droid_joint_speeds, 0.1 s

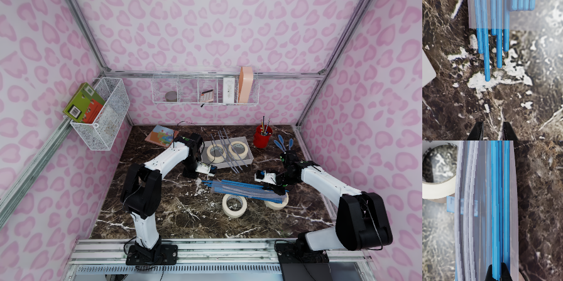R joints 7 84 50 -46 -29 -71, 257 -192 86, 9 50 -86, 99 -17 0, 2. L joints -24 107 84 -65 8 77, 315 139 99, -3 -14 -99, -98 19 0, 18. Camera -104 70 871, 64 -1 -77, -1 -100 0

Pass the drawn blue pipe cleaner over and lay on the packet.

[0.01, 0.00, 0.02, -0.01, 0.00, 0.00, 1.00, -0.01, 0.02, 0.02, 0.00, 0.00, 0.00, 0.81]
